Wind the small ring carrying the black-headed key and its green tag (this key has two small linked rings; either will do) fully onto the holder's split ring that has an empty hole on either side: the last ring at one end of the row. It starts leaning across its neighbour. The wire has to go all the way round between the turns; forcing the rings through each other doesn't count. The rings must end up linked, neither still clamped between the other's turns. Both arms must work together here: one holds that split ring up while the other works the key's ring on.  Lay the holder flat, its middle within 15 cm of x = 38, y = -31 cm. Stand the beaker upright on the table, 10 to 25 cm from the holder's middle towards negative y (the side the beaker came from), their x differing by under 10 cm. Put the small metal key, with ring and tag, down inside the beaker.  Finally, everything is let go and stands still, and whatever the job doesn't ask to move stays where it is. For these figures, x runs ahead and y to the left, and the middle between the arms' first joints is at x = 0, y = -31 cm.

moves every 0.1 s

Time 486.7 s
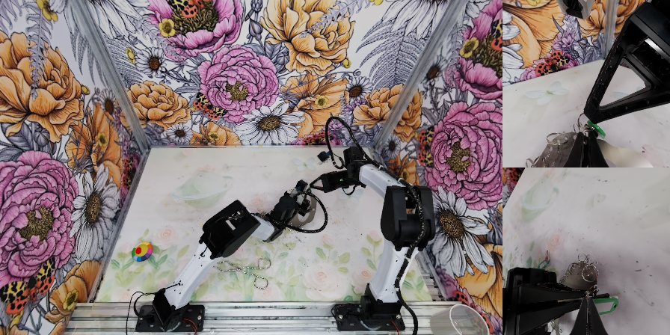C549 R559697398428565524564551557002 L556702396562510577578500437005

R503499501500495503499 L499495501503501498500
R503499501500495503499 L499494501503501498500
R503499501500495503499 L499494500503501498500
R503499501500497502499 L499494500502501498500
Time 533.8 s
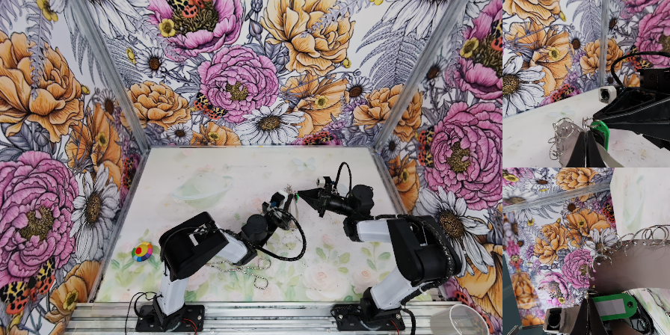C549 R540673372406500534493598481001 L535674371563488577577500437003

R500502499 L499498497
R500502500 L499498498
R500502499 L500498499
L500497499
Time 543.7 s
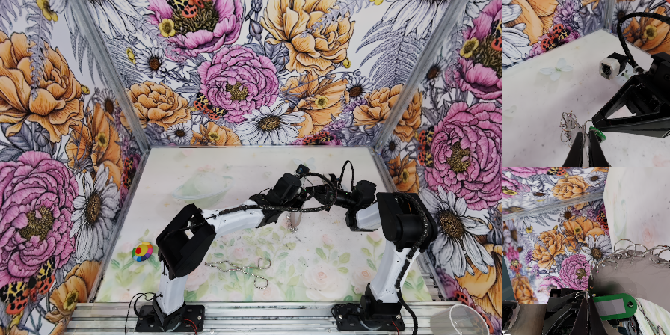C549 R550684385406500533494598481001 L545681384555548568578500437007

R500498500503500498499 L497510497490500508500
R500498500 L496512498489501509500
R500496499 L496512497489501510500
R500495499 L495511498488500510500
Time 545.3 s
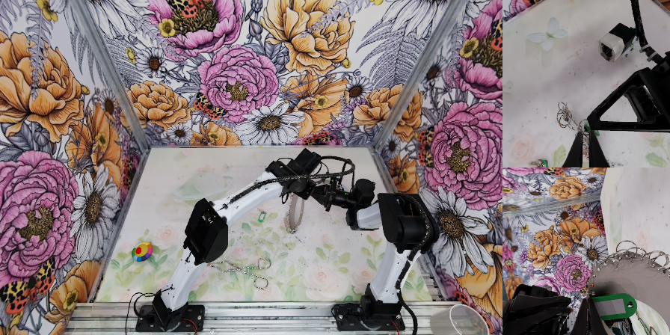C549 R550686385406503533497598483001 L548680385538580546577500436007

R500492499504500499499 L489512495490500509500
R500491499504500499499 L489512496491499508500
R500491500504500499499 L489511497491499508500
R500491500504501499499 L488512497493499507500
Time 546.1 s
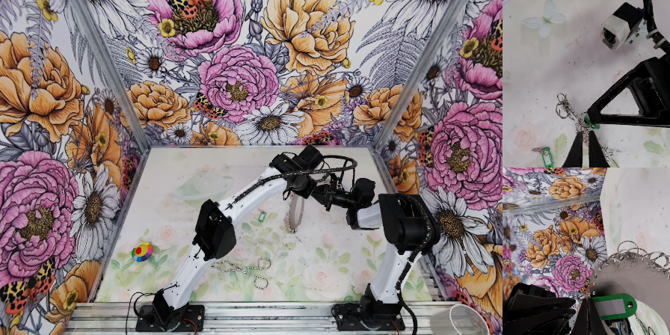C549 R550686385406504533498599484001 L547680384532586540577501436007

R500492499503500500499 L493508500497499502500
R500492500503500500499 L493508500498499502500
R500492500503500500499 L494508501
R500492500503501500499 L494508501498499502500
R500492500503501500499 L494507501
R500492500503501500499 L494507501
R500492499503500500499 L494507501
R500492499503500500499 L494507501
R500493499 L494507501
R500493499503500500499 L494507501
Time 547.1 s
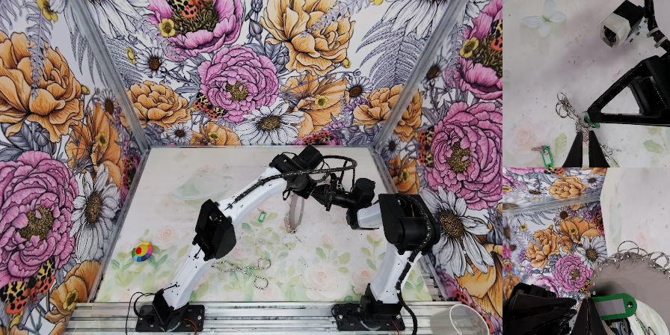C549 R550686385406504533498599484001 L546681384532586540577501436007

R500493500503501500499 L494507501
R500492500503501500499 L495507500
R500493500503501500499 L496507499
R500493499 L497507498
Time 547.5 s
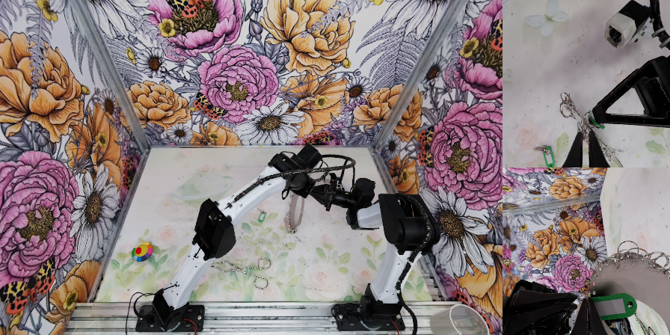C549 R550686385406504533498599484001 L545681384532586540577501437007

R500492499 L498506497
R500493499 L498505498
R500492499 L498504498
R500493499 L498504498
R500493499 L498504498
R500493499 L498504498
R500492499503500500499 L498505498
R500492499 L498504498
R500493499 L498504498
R500493499 L499504498
R500493499 L499504498
R500493499 L498504498
R500493499 L498504498
R500493499 L498504498
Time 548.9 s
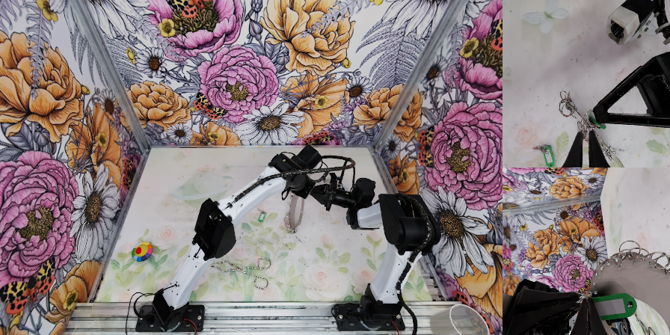C549 R550685385406503533498599485001 L545682384531587539577501437007

R500494499 L499503499
R500496499 L499502499
R500499500 L499502499
L499501499
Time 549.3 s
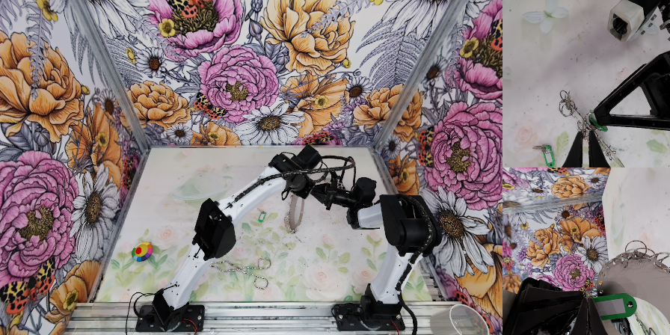C549 R550684385406503533498599487001 L545682384531587539577501437007

L499502499
L499502499
L499502499
L499502499
L499502499
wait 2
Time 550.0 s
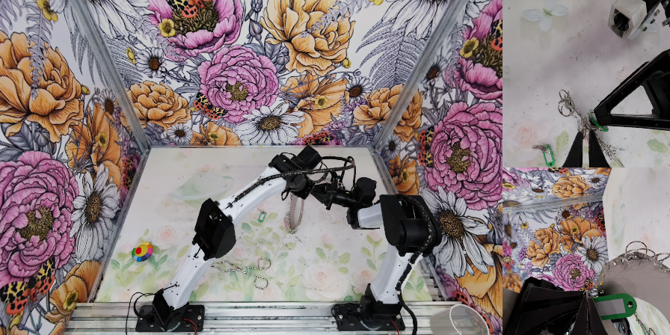C549 R550683385406503533498599487001 L545683384530587538577501437007

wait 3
L499499500
hold
L498499499
L499497499
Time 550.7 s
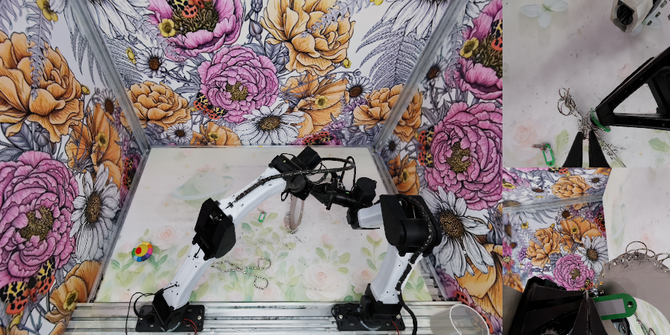C549 R550683385406503533498599487001 L544685383529588537577501437007

L499495500
L501490502502501498500
L502489502503501497500
L502489502503500497500
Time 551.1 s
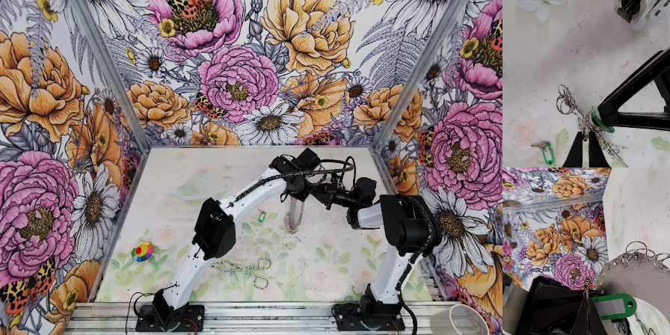C549 R550683385406503533498599487001 L544687383528589536578501437007

L502490502503500497500
L503486502503501497500
L503485503503501497500
L503485503503501497500
L503485503503500497500
L503485503503500497500
L503485503503500497500
L503485503504501497500
L503485503504501497500
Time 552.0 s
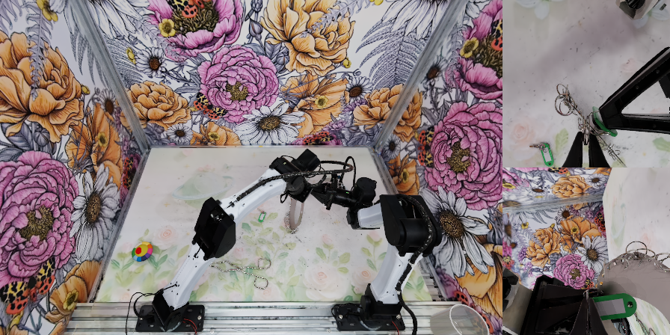C549 R550683385406503533498599487001 L544688383528589536578501437007

L503485502503501497500
L503486502503500497500
L502486502503500497500
L502486502503500497500
L502486502503501497500
L502486502503501497500
L502486502503501497500
L502486501503500497500
L502487501503500498500
L502487501503500498500
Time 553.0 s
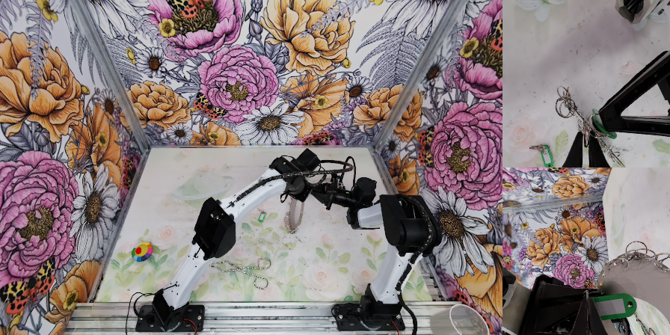C549 R550683385406503533498599487001 L544687384529589536578501437007

L502487501502501498500
L502487500502501498500
L502487500502501498500
L501488500502500498500
L501488500502500498500
L501488500502500498500
L501488500502501498500
L501488500502501498500
L501488500502500498500
L501488500
L501489500
L501488500502501498500
L501489500
L501489500
L501488500
L501489500
L501489500
L501489500
L501488500
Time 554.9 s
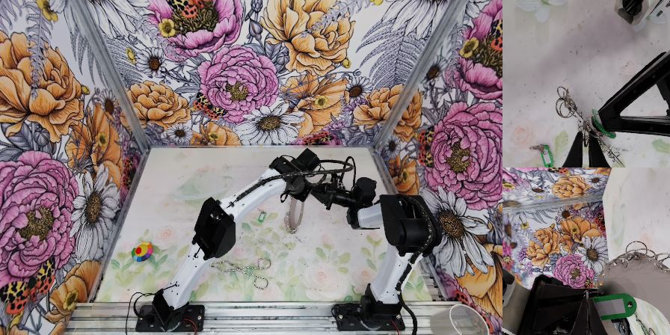C549 R550683385406503533498599487001 L544687384529589536578501437007

L501489500
L501490501
L501492501
L501493501
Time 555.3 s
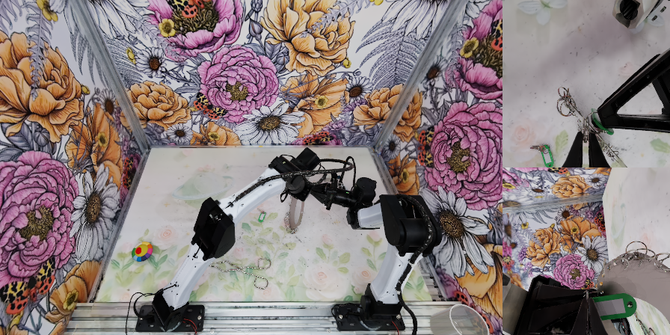C549 R550683385406503533498599487001 L544686384530588537577500437007

L501493500
L501493501
L501494501
L501493501
L501493501
L501493501
L501494501
L501494501
L501494501
L501493501
L501494501
L501494501
L501494501
L501494501
L501494501
L501494501
L501494501
L501494501
L501494501
L500496500
hold
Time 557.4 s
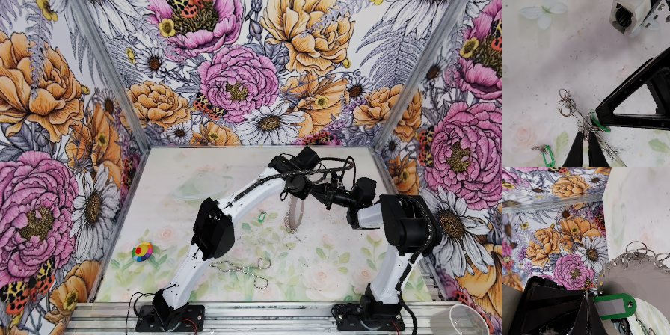C549 R550683385406503533498599487001 L544684384531587538577500436007

hold
L500503500
L500504500
L500504500
L500504500
L500504500
L500504500
L500504500
L500504500
L500504500
L500504500
L500504500
L500504500
L500504500
L500504500
L500504500
L500504500
L500504500
L500504500
L500504500
L500504500
L500504500
L500504500
L500504500
L500504500
L500504500
L500503500
L500504500
L500503500
L500503500
L500503500
L500503500
L500503500
L500503500
L500503500
L500503500
L500503500
L500503500
L500503500
L499503500
L500503500
L500503500
L500503500
L500503500
L500503500
L500503500
L500503500
L500503500
L500503500
L500503500
L500503500
L500503500
L500503500
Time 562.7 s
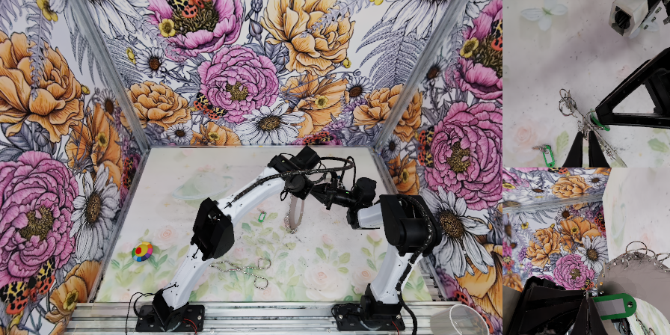C549 R550683385406503533498599487001 L544683384531587538577500436007

L500502500
hold
hold
hold
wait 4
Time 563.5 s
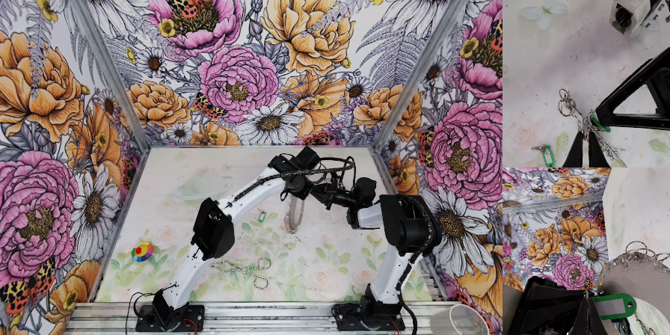C549 R550683385406503533498599487001 L545684384531587538577500436007

L499500500500499500495
L499500500500499500495
hold
hold
hold
L500500499500500500507
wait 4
R500501500498500501499
R500502501
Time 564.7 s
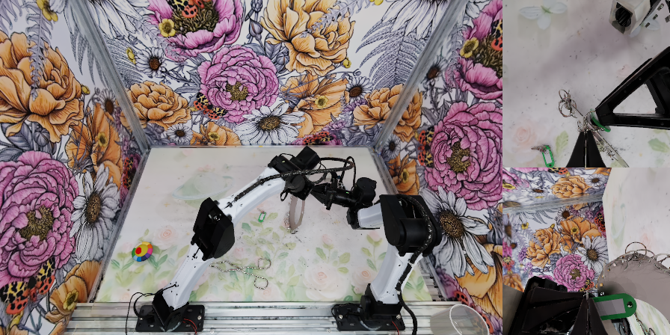C549 R550684385406503533498599487001 L545684384531587538577500436002

R500503501497500502499
R500503501497500503499
R500503501497500503499
R500502501497500503499 L500498500
